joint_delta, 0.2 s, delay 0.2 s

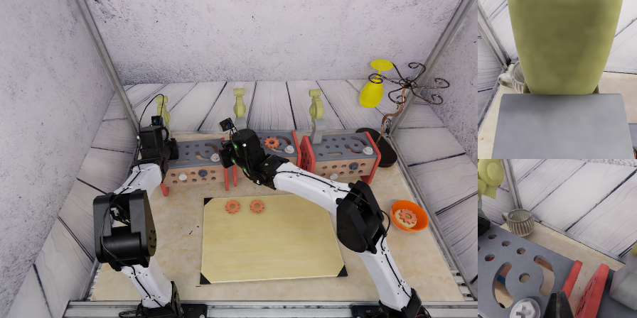R joints 49 132 114 -4 12 5, 477 167 214, 77 52 -35, 56 -83 0, 0. L joints 9 101 68 2 1 0, 514 377 180, 86 10 -49, 12 -99 0, 32. Camera -125 94 848, 65 2 -76, 1 -100 -2

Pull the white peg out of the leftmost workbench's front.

R546670761397491501500 L500507501495500503483
